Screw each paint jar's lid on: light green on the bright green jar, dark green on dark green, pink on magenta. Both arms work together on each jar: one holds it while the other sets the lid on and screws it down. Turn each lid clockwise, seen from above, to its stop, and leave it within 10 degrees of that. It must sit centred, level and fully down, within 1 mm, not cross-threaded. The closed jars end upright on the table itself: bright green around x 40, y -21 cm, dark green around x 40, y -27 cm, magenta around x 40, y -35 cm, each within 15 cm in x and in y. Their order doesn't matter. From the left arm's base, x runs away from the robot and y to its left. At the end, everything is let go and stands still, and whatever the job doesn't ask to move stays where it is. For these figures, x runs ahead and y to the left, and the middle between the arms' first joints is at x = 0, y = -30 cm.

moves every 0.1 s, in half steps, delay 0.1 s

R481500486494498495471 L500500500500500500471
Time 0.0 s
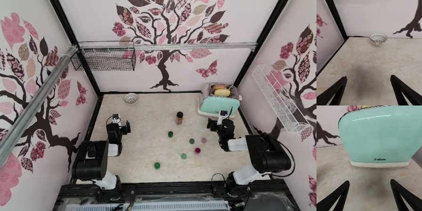C550 R594700385507540591599505490090 L434698379489537592599502511090

R463500473487496491471 L500500500500500500471
R442498458481494486486 L500500500500500500485
R436496449476494482500
R449504448472498480500
R453508446468498479500
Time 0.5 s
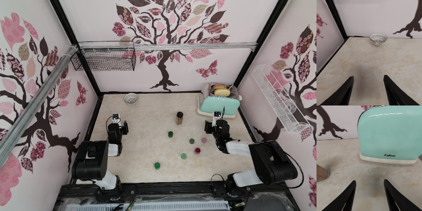C550 R582699379502547588600499498062 L434698379489537592599502511062

R453504449468500479500
R449500448471500479500
R448498445472498480500
R452502443471498479500
R455498446472500480500
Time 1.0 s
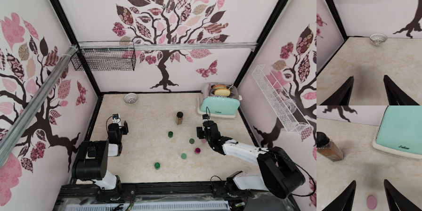C550 R569700370500561579599489508062 L434698379489537592599502511062

R453494446472498480500
R451496445472498480500
R452502443471496479500
R453506442470496481500
R454504440470494481500
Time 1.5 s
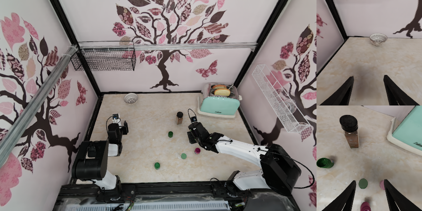C550 R553700359500575566596482521062 L434698379489537592599502511062

R455502443472494480500
R452502440472492480500
R450502439471490482500
R449502441470490483500
R447500440469488485500
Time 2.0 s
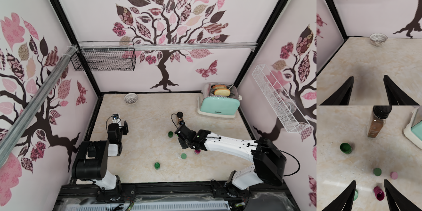C550 R541700350501584554592478532062 L434698379489537592599502511062

R444502437469486485500
R445502436469486485500
R445502433468484487500
R445502433468484487500
R446502434469482488500
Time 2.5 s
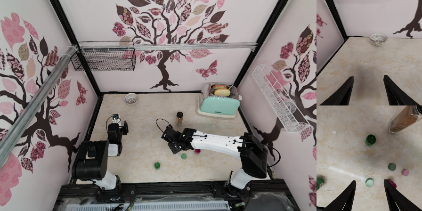C550 R524700339501593537586480548062 L434698379489537592599502511062

R446502434469482488500
R446502434467480488500
R446500434468480489500
R445500433468478489500
R450502432469478488500
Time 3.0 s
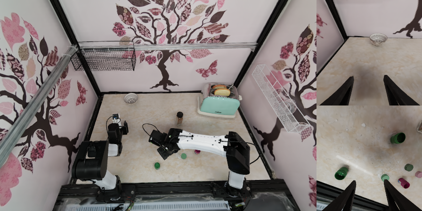C550 R511700330498597522579488559062 L434698379489537592599502511062

R458502438471480489500
R473504448477482488500
R484508457480484490500
R490510463483486490500
R491512469487488491500
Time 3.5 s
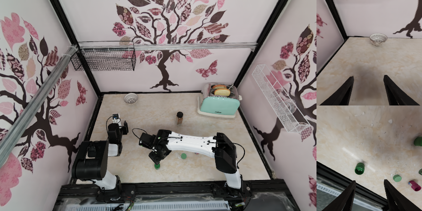C550 R499701320497600507572497569062 L434698379489537592599502511062

R493512473489488492500
R495510476490490493500
R496510478490490493500
R494508478490490493500
R494510478493490493500
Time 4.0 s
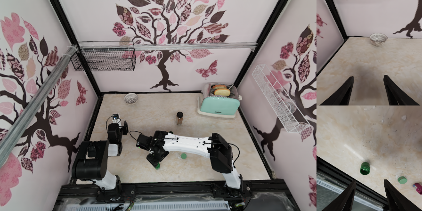C550 R496703317498600502569500572062 L434698379489537592599502511062

R497508480493492493500
R502504484496494492500
R507502487496494492500
R508500489497494493500
R508502489497494493500
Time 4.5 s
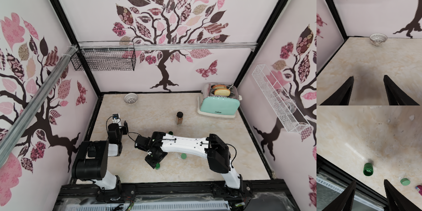C550 R494704316498600500568502573062 L434698379489537592599502511062

R510502490497496493500
R507502490497496493500
R506502495498498496500
R504500498
hold
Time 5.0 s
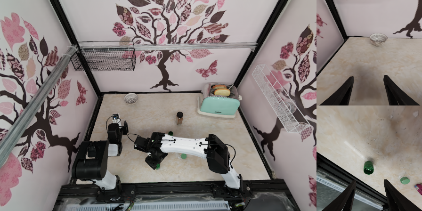C550 R495704315500600499567501575062 L434698379489537592599502511062

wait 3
R496512499
R492526497
R492538497
R495548496
R497540498
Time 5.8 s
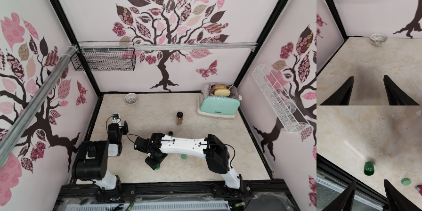C550 R495705315500600499566501575062 L434698379489537592599502511062

R496534499
R493530500
R496532499
R497532498
R500530497
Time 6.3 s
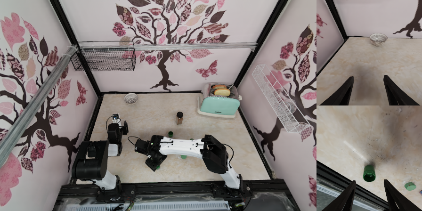C550 R495711314501600498566501575062 L434698379489537592599502511062

R500530497
R502528497
R501522498
R498516499
R498512499
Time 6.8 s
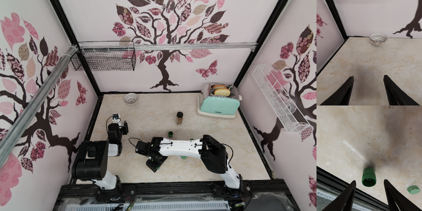C550 R495714314501600498566501575062 L434698379489537592599502511062

R498512499
R501512498
R501508498
R501504498
hold
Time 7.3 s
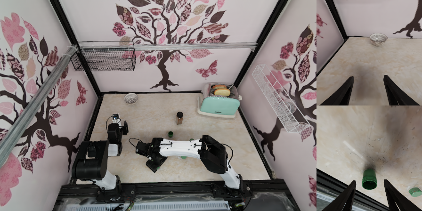C550 R495715314500600499566501575062 L434698379489537592599502511062

hold
hold
hold
R500500500500500497460 L506482499500502500510
R500500500498500499460 L511466498502504501510
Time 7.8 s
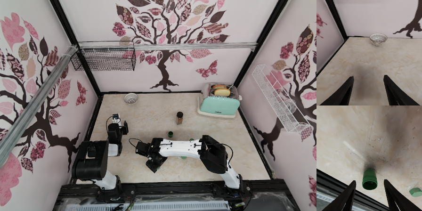C550 R495716314500600499566501575052 L434699379489537592599502511064

R500500500498500499477 L541460495506512502506
R500498500500500500491 L571462494512518501500
R499498502500500500491 L573478494510520503500
R505484504500500500491 L572490485510518503500
R508468506 L571484487515518503500
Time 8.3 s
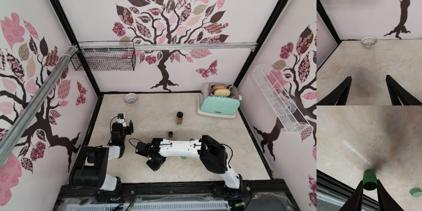C550 R495716314501600498566501575029 L444694378498535594600502501071

R510456507502500501490 L577476489518518503500
R525440523504500508490 L583472491520520502500
R540428536505500514490 L581474490520518502500
R553416546507498517490 L577480489519518504500
R557412554508498520490 L573480488519516504500
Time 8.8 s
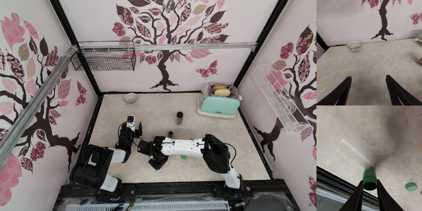C550 R500712315502600498567500574029 L462692374513527595599504486071

R557418551508496520490 L571476487520516502500
R559428548509494519490 L574474487520516502500
R541446535507492515490 L551478490516510502500
R541444535508492516490 L550476489516510502500
R547442537508492516490 L555472488518512503500
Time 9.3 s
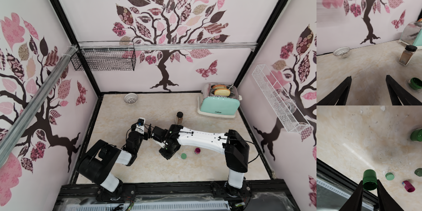C550 R511701325494600501568503573029 L477690371525519595596507474071

R560434540507492517490 L568472485518516503500
R546440536507494517490 L554476490516512502500
R547440534508494516490 L553470491517510500500
R553444533507492515490 L560464492520512500500
R563440536507492515490 L577458486522516501500
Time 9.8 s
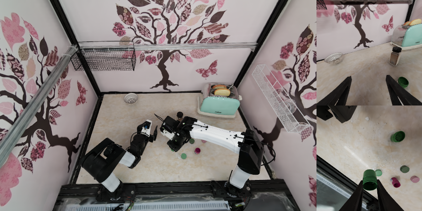C550 R520693332487599504568506573029 L488688367534513593593511465071

R551448529508492513490 L557462492518512498500
R550446526509492514490 L553460491518510498500
R551446525507490515490 L558460488520512500500
R563440533507492515490 L572458483522514501500
R550448526508492513490 L558466488517512500500
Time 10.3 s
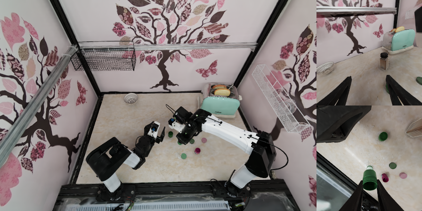C550 R531685339482598505568509573029 L501683364544504590589515456071

R546442526509490514490 L555464488517512500500
R543434529510488517490 L559464486517512500500
R554424539512490521490 L571462480520516500500
R542432530513492519490 L559468483517512500500
R540432524514490518490 L557468482517512500500
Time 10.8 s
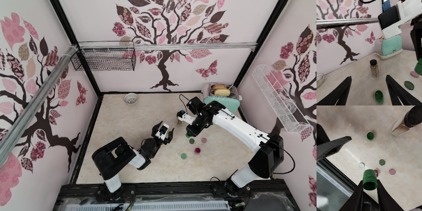C550 R543679347477597506568512572029 L513678359552496585584520449071

R542430523513488517490 L564464480520514500500
R551424532513490519490 L579462473522518501500
R551428532513492517490 L584462469523518499500
R541440522511488515490 L582462465524518500500
R529452514508488513490 L580462464523518499500
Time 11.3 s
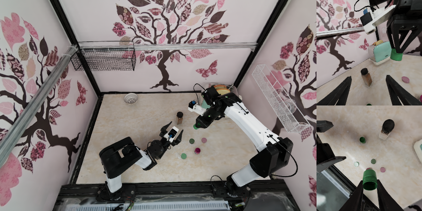C550 R553669354470595510567514573029 L526673354561488578578526444071

R515466506506488512490 L583464471524520500500
R506478502504490508490 L589466476524520500500
R497484498505492506490 L588472480524520500500
R496484499505494506490 L581484497519516501500
R496482502508496506490 L567492514513512502500
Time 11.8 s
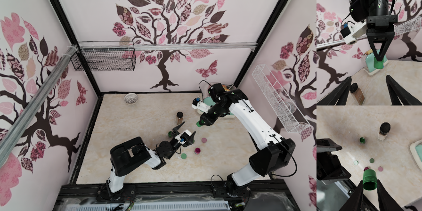C550 R556666355467594509565515575029 L541668350568479570572533440071

R498482503508496506490 L557496524509508501500
R496484502506496505490 L547502524506508502500
R498484503506498505490 L535510520502506504500
R500486503505500504490 L525516523501504506500
R502490501 L522518524500502507500
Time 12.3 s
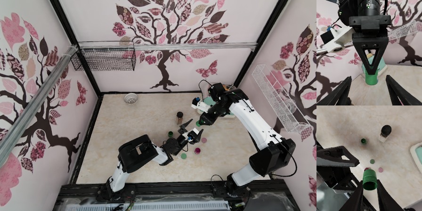C550 R555665355465593509562516577029 L551665353571473565570535438071

R502492501 L522516524501502506500
R500494500 L521516522498502506500
R500496500 L519516521498502506500
L519516521
L518516523
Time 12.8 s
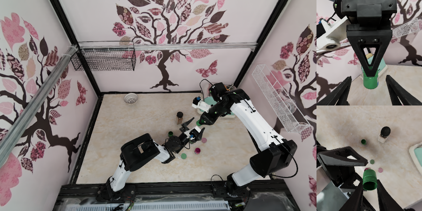C550 R556664355464593511562515577029 L554666356572473564569536438071

L514518518
L509518514
L510516510
L509514509
L509514509
L507514510
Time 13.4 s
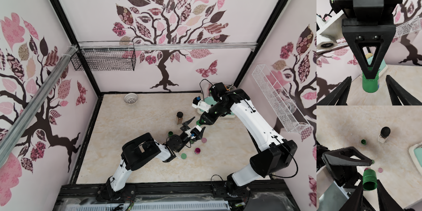C550 R556664356464593511562515577029 L555666357572474565569536438071

L507512507
L504508505
hold
hold
hold
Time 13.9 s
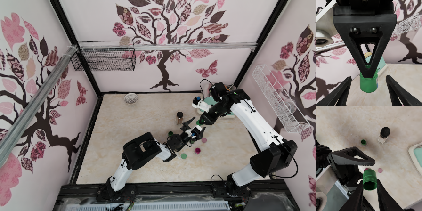C550 R556664356464593511562515577029 L556668358573476564568537437071

hold
L499500502501500498460
L499500502501500498460
L500498500501500498468
L498496499501500498487
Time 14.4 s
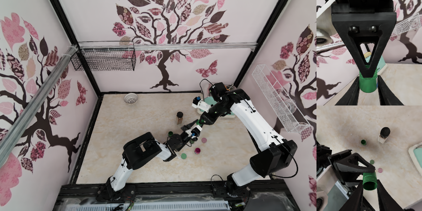C550 R556664356464593511562515577029 L557668358573476564568538437033

L498496499501500498488
L498496499501500498488
L498496499
L498496499
L498496499
L498496499
L498496499
L498496499
L498496499
L498496499
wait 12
R500500500500500500533
R500500500500500500533
R500500500500500500520
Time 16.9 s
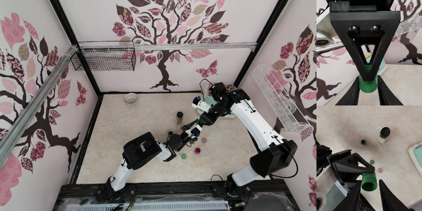C550 R556664356464593511562515577050 L556667358573474564569537437032

L503514502496500505490
L503516502495500506490
L503516502495500506490
R506490499 L503516502495500506490
R510478497 L503514502495500506490
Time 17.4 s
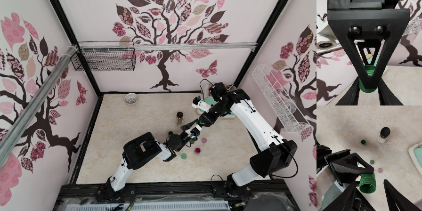C550 R556664356464593511563515577061 L556666358572473563569537437032

R516460494 L502510501
R520448492 L502504501
R515464489 L483500486500498500490
R508488489494496498500 L466498468
R503508490492494497500 L439488476502490497490
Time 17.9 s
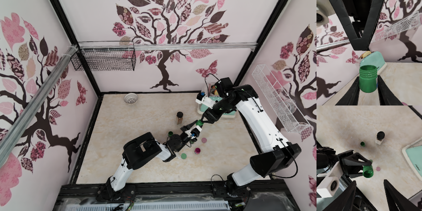C550 R558655356464592515564513576061 L555672358574479564567538436032

R501508496494494498500 L421456490508484489490
R498506499496494499500 L419432503513482482490
R493522490496492495500 L414428517513480482490
R485534479497488490500 L410436529512478484490
R481546472499486487500 L408442532509476487490
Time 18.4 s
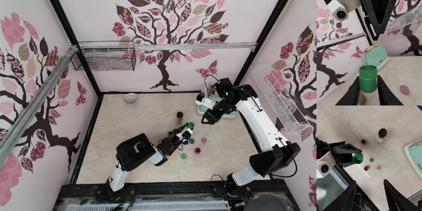C550 R559656355465593512563514576061 L543673356570482569570539440032

R485532477503488490500 L435448522511482488490
R485534479508488489500 L437450519510484490490
R480544480512486487500 L432454520510482490490
R472564470510482483500 L415454525509480491490
R477550481509488487500 L433454521510484490490
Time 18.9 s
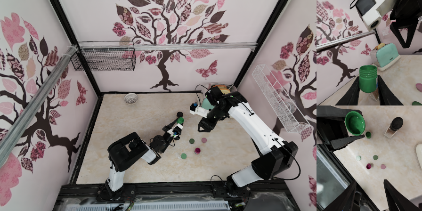C550 R555666348470595505557514581061 L529670362561480577577539449032

R479548488509490487500 L434452519510484490490
R477552488512490487500 L432456520509484491490
R470564476509486484500 L419458523507482493490
R478550482509490487500 L434458519509484491490
R478548486509492487500 L438462517507486493490
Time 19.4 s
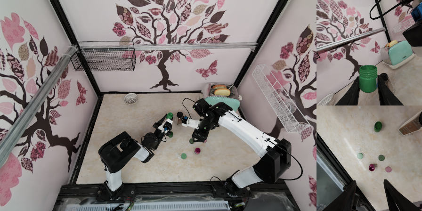C550 R549679341480598500546509588061 L514667368550479584583538460032

R475554487509492487500 L437468519506486495490
R470570476506488485500 L422466523505482496490
R477558484505492486500 L440468518505488496490
R478564486503492485500 L448472514505490496490
R476566485503490485500 L451478514504492498490
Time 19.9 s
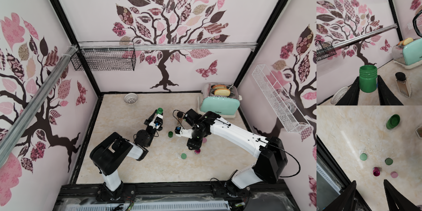C550 R543691334489599499536505593061 L499663374538476589588538472032

R475574477502488484500 L447482516503490500490
R478564479502490487500 L455478512504492498490
R484554488503492490500 L478478504
R489546495504496491500 L494482498
R494544495503496492500 L501484496
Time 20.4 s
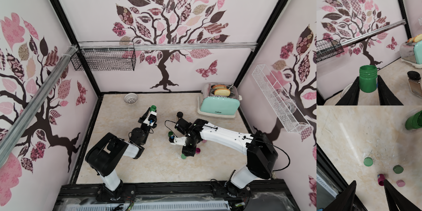C550 R538702330496600497528504596061 L490662378532476592590538479032

R496540495503498492500 L501484496
R496534495503498492500 L499482494
R498530496503498492500 L499482494
R500530493502498494500 L498484496
R503528492502498494500 L500490497
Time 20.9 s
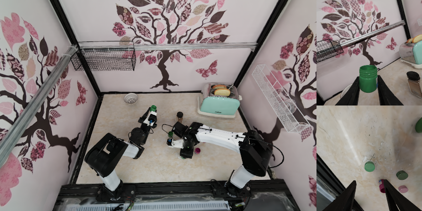C550 R537707329498600497525503597061 L490661377533476591590538478032

R503528492502498494500 L500494500
R502524494502498494500
R504520495502500494500
R505514496502500494500
R507512497502502494500
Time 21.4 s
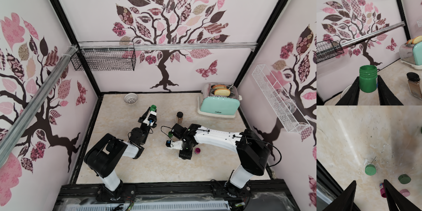C550 R536710329498600497524503597061 L490660377533475591590538478032

R508512496502502494500
R508512496502502494500
R508510496
R506506499
hold
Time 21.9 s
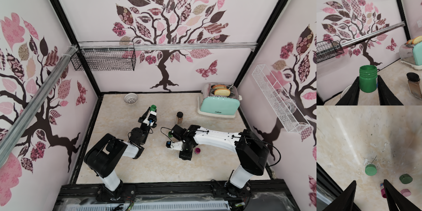C550 R536711328500600498525502597061 L490660377533475591590538478032

hold
hold
hold
R498516503
R495528506
R494528508
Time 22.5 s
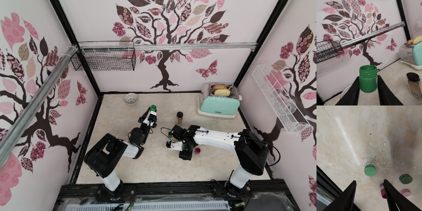C550 R536712328501600498525501597061 L490660377533475591590538478032

R494526508
R494520508
R497518508
R498518506
R498512506
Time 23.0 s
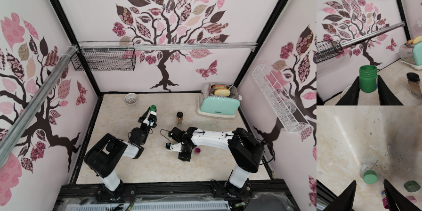C550 R536717328502600498525502597061 L490660377533475591590538478032

R499512504
R500514503
R503514502
R500510503
R499504504
